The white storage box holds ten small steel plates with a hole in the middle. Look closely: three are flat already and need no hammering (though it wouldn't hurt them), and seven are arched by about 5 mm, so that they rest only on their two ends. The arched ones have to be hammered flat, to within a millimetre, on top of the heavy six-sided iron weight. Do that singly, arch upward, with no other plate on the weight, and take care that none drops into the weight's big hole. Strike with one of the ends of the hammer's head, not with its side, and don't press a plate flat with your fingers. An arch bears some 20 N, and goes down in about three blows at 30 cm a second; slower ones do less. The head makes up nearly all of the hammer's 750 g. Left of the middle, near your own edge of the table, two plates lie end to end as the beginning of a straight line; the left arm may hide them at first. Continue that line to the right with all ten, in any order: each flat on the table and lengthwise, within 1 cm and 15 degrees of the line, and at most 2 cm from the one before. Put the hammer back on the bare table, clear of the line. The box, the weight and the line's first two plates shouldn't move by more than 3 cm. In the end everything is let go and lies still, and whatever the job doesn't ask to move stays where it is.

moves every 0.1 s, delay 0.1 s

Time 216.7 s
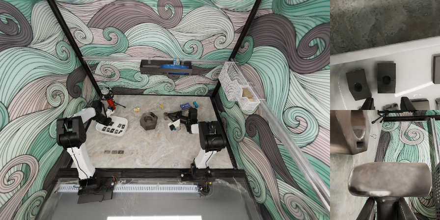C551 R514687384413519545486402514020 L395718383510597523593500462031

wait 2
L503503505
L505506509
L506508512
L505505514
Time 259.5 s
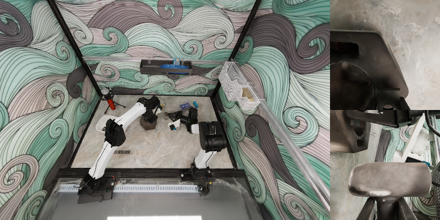C551 R515687385414520546486402515020 L484706380510599512573501431022

L504497503503498498490
L505495503503498497490
L505495503503498497490
L505495504503498497490
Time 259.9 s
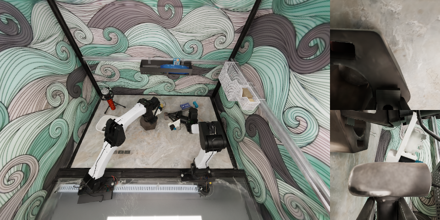C551 R515687385414520546486402515020 L483707379510599512573501431022

L505495504503498498490
L505495503503498498490
L505495503503498498490
L505495503503498498490
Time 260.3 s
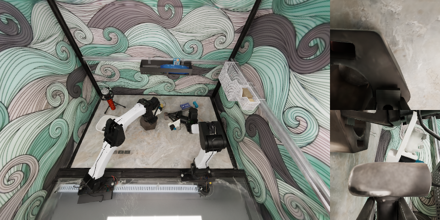C551 R515687385414520546486402515020 L483707379510599513573501431022

L505495503502499498490
L505495503502499498490
L505495503502499498521
L505495503502499498521
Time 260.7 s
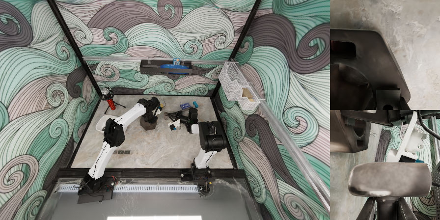C551 R515687385414520546486402515020 L484707380510599513573501432026

L504495502502500499515
L501496500
L500496500
L499496500
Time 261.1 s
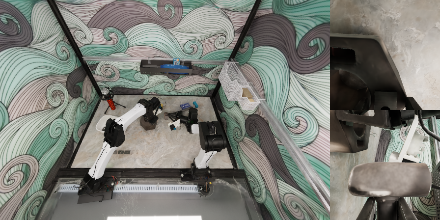C551 R515687385414520546486402515020 L485707380512598515573502432041

L498481500
L498468499
L498465499499500500500
L484480499497500501500
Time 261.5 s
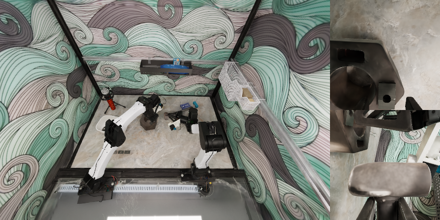C551 R515687385414520546486402515020 L487694384516596521574503432041

L469499497493501503500
R486501499 L458513499492501504500
R472501498 L454503509496502501500
R460502498500500501490 L457489516502502497500
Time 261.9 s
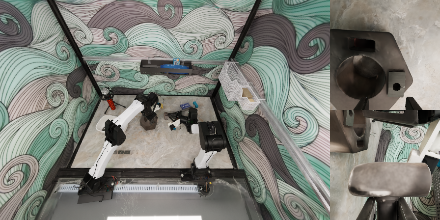C551 R512687384413520546485402514020 L477700382509599511575501433041

R456503498 L464482520505504494500
R459505501499503502490 L466486517505505494500
R462507506498505501490 L467491516504505495500
R463505508499507501490 L478493511503505496500
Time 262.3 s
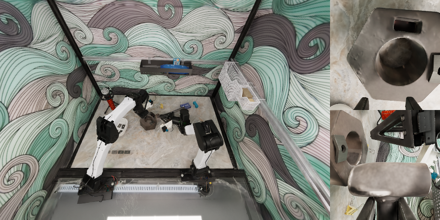C551 R496688380411520541484402515020 L464698388511598514575501434041

R462501510501507501490 L490492507503505496500
R474492514503507502490 L500490502502505496500
R487484518505507502490 L503491498501504497500
R497481519506506502490 L503490498501503497500
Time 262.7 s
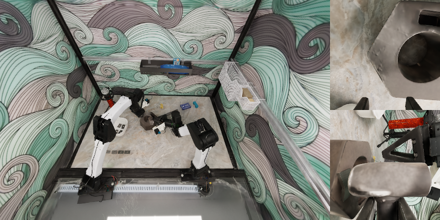C551 R486692377411524540482403519020 L460699390512598515574501433041

R501481519505506501490 L502490498501503497500
R501498516504505505490 L502491498501502497500
R501514514503505509490 L501492499
R501527513503504513490 L500496499
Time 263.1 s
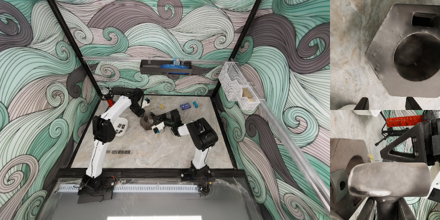C551 R485692380412521542485403517020 L461696390515598516573500431041

R503538509501504515490
R504508505503503509490 L499504500
R506489503501504499490 L499504500
R508477503498505491490 L499503500
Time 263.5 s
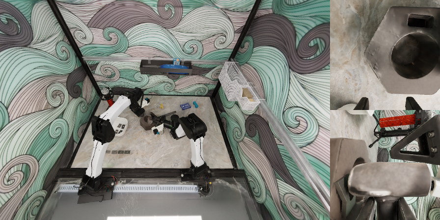C551 R484697381410511542494401515020 L461696390516597516572499431041

R507465504500505489490 L500503500
R506484506502505496490
R504513508501505502490
R502541510498504507490
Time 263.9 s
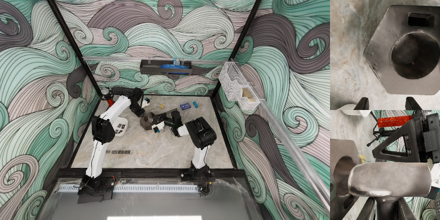C551 R485689380411515542490402514020 L461696390516598516572499431041

R503552508497504510490
R504517505500504505490
R506491503500505498490
R507478503497506490490
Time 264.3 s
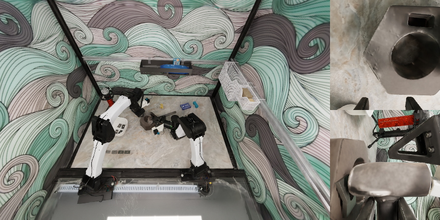C551 R485697381410510541495401515020 L461696390516597516572499431041

R507465504500506488490
R505485506502505495490
R503514508501504502490
R502543510498504506490
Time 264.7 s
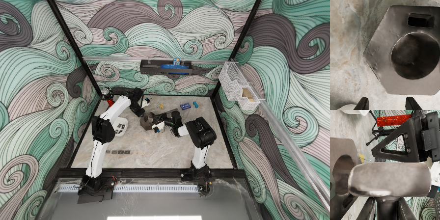C551 R486689380411515543490401514020 L461696390516597516572499431041

R502553507496504510490
R503515504500503505490
R505491503499504498490
R506479503497505490490
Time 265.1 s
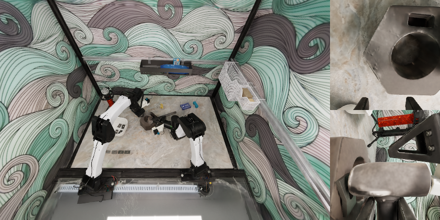C551 R485697381410510542496401514020 L461696390516597516572499431041

R506466503500505487490
R505486505501505494490
R503514507500504501490
R502543510497504507490
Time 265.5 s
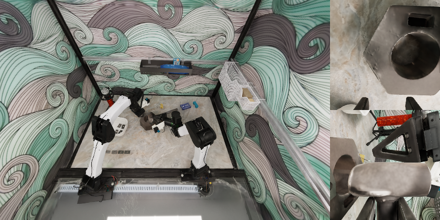C551 R486689380411515543490401514020 L461696390516597516572499431041

R502553508496504510490
R503516505501504506490
R504492503500504497490
R506479503497505490490
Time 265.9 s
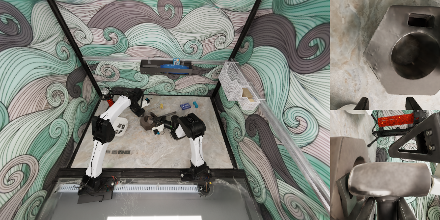C551 R485697382410509542496401514020 L461696390516597516572499431041

R506466503499505487490
R505486504501505495490
R503515507500504502490
R502544509497504506490
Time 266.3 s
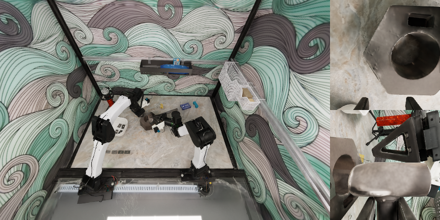C551 R486689381411514543491401513020 L461696390516597516572499431041

R502554507496504509490
R503516504500503505490
R504492502499504498490
R505479502497505490490
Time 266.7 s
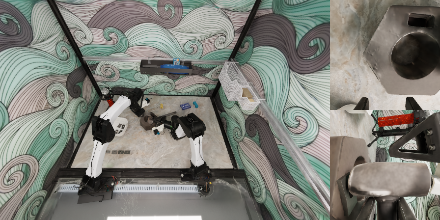C551 R485697382410509542496401514020 L461696390516597516572499431041

R505466503499505487490
R505485505501505494490
R504515507500504502490
R502544509497504507490
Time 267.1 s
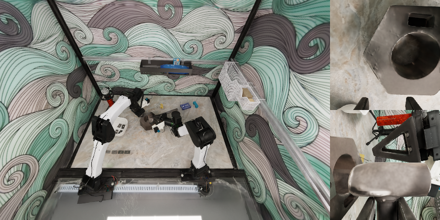C551 R486689381411514543491401514020 L461696390516598516572499431041

R502555507496504510490
R502519503500503506490
R504500502499504499490
R505494502496504493490
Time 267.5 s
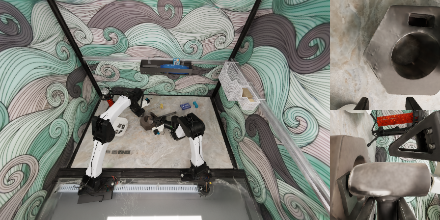C551 R485698382410508543498401513020 L461696390516598516572499431041

R505494502496504494490
R505489503499504494490
R504488504501504495490
R504487505502504495490
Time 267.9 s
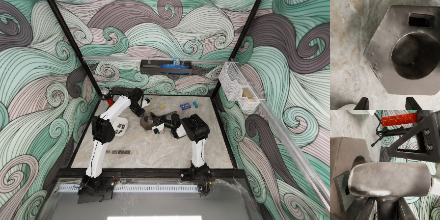C551 R486696381410515542492402518020 L461696390516598516572499431041

R503485506503504496490
R503484507504504497490
R502483508505504497490
R501481509505504498490
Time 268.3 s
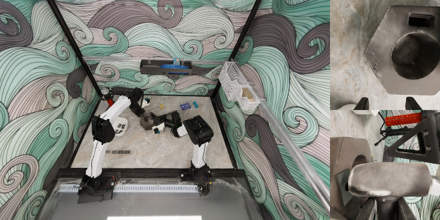C551 R486694380411520542487403520020 L461696390516598516572499431041

R501479509506504498490
R500479510506504499490
R500480511507504500490
R499481512507503501490
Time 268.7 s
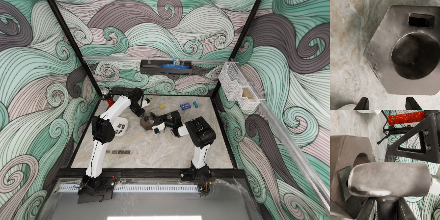C551 R487694380413523543485403521020 L461696390516598516572499431041

R499481511507503501490
R498481511507503502490
R498480511508503502490
R498480510507502502490
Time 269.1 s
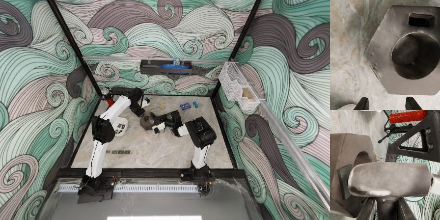C551 R487693381413524544484403521020 L461696390516597516572499431041

R499483507506501502490
R499489503504501502490
R500496501
hold
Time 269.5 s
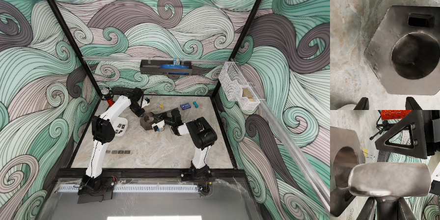C551 R487689383413520546486402516020 L461696390516597516572499431041

hold
R500502499
R500503499
R500503499
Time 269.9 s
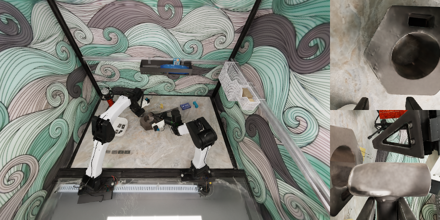C551 R487688383413519546486402514020 L461696390516597516572499431041

R500504499
R500505498
R500505498
R500519499498500503490
R500534499497500507490
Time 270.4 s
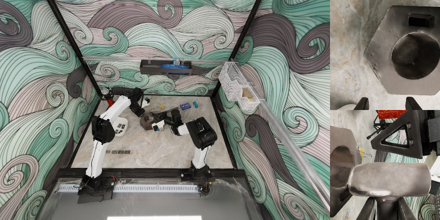C551 R487687383413517547488402513020 L461696390516597516572499431041

R501548499496499510490
R502556496494499511490
R502520495497499505490
R503492495497499497490
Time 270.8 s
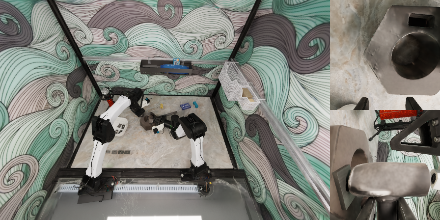C551 R486698384412507546498401512020 L461696390516597516572499431041

R504480495495500490490
R505467496497500487490
R504477497499500489490
R503497500497501491490
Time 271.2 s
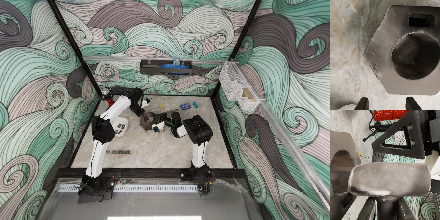C551 R486685382412511546493401510020 L461696390516597516572499431041

R502515502494501492490
R502522502493501493490
R501516502495501495490
R501510502497501496490
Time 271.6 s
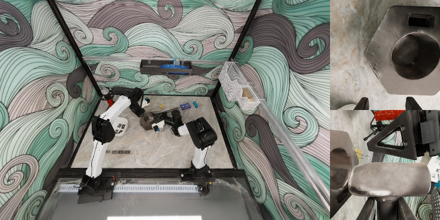C551 R487687382413517546488402513020 L461696390516597516572499431041

R500507502498500497490
R500504502
R499500502
R499497502
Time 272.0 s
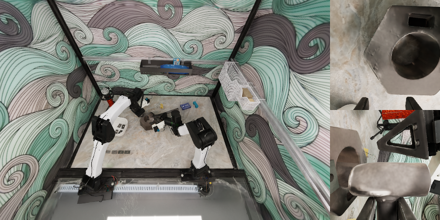C551 R487690382414521546485402516020 L461696390516597516572499431041

R499497501
hold
hold
hold
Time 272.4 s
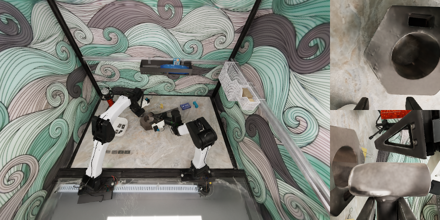C551 R487689383414520546486402515020 L461696390516597516572499431041

R513500501
R525499501
R536499501 L512501494500501500492
R543499500 L523501488501501500492
R543499494 L533503483501501500495
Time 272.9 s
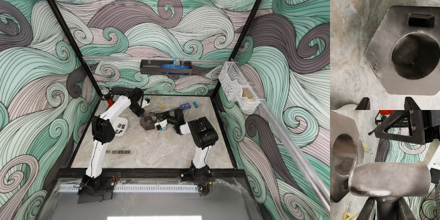C551 R496688387414519548487402515020 L463696389516597516572500431035

R539499488499497499490 L539503478
R523499484499495500490 L528498484
R520501484498495500490 L522495488502499499500
R519504484497495500490 L518495490
